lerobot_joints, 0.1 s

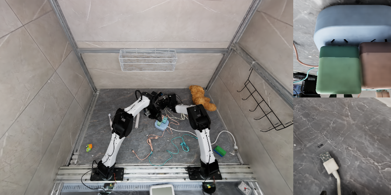R joints 18 137 88 14 -25 -17, 558 -49 23, 58 63 -52, 74 -67 0, 25. L joints -33 133 119 -72 38 -94, 332 -45 95, -31 -53 -79, 86 -51 1, 10. Camera -121 67 886, 65 -1 -76, -1 -100 1
{"right_j1.pos": 17.9, "right_j2.pos": 136.9, "right_j3.pos": 88.4, "right_j4.pos": 13.6, "right_j5.pos": -24.8, "right_j6.pos": -16.9, "right_grip.pos": 27, "left_j1.pos": -33.4, "left_j2.pos": 133.5, "left_j3.pos": 118.6, "left_j4.pos": -71.7, "left_j5.pos": 37.5, "left_j6.pos": -93.7, "left_grip.pos": 11}

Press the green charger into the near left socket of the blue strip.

{"right_j1.pos": 17.9, "right_j2.pos": 136.9, "right_j3.pos": 88.4, "right_j4.pos": 13.6, "right_j5.pos": -24.8, "right_j6.pos": -16.9, "right_grip.pos": 27, "left_j1.pos": -33.4, "left_j2.pos": 136.3, "left_j3.pos": 117.5, "left_j4.pos": -72.8, "left_j5.pos": 31.8, "left_j6.pos": -93.8, "left_grip.pos": 10}
